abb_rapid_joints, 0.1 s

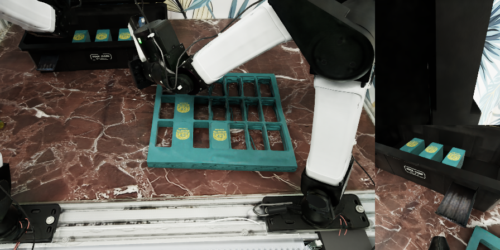R joints 52 106 56 22 19 9, 352 52 116, 76 44 -47, 51 -86 1, 0. L joints -9 124 80 68 -9 -86, 604 244 300, 93 3 37, -37 -1 93, 5. Camera -201 -38 563, 62 -3 -78, -4 -100 1
T_ROB_R: MoveAbsJ [51.8,106.0,55.6,21.6,19.4,9.0], vmax, fine, tool0;
T_ROB_R: g_MoveTo 0.0;
T_ROB_L: MoveAbsJ [-8.8,124.3,79.7,67.5,-9.5,-85.7], vmax, fine, tool0;
T_ROB_L: g_MoveTo 4.9;

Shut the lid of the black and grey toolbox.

T_ROB_L: MoveAbsJ [-9.5,127.1,72.2,82.9,-10.1,-84.5], vmax, fine, tool0;
T_ROB_L: g_MoveTo 0.3;
